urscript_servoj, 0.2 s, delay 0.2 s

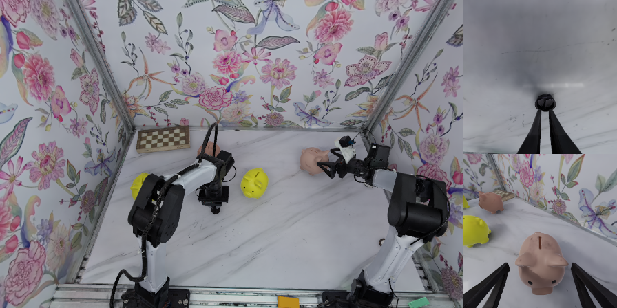R joints -16 114 66 8 -55 -32, 485 -294 108, 65 66 -36, 70 -71 -3, 92. L joints -28 112 80 -59 0 -26, 313 141 38, -2 2 -100, -3 -100 -2, 13. Camera -136 62 884, 64 2 -77, 1 -100 -1
servoj([-0.2745, 1.9839, 1.1436, 0.1456, -0.9560, -0.5512]) # right
rq_move(4) # right
servoj([-0.4950, 1.9613, 1.3942, -1.0336, -0.0014, -0.4558]) # left
rq_move(220) # left

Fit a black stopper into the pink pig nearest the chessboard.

servoj([-0.2271, 2.0370, 1.1776, 0.2380, -0.8995, -0.4972]) # right
rq_move(0) # right
servoj([-0.4983, 1.9599, 1.3698, -1.0015, -0.0021, -0.4332]) # left
rq_move(233) # left
